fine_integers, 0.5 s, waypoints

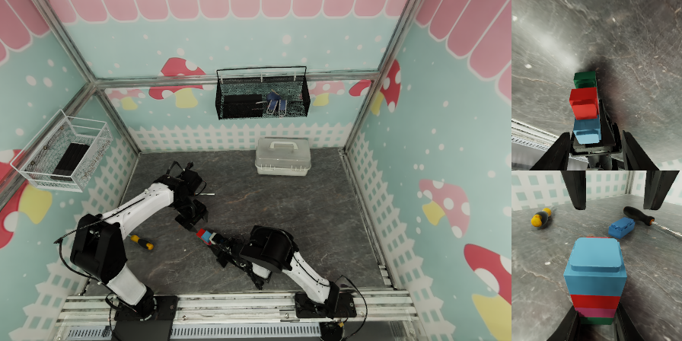R 220 102 18, 52 82 -24, 84 -54 0, 31. L 262 142 106, -10 -22 -97, 78 -62 6, 47. Camera -100 -79 898, 62 0 -79, -1 -100 -1
22028,10225,1842,-18399,-10083,-14377,3063,26188,14174,10623,26867,12781,-2829,4740

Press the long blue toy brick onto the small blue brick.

22039,10235,1854,-18402,-10060,-14363,0,34006,22654,7626,30100,6043,-3429,4800
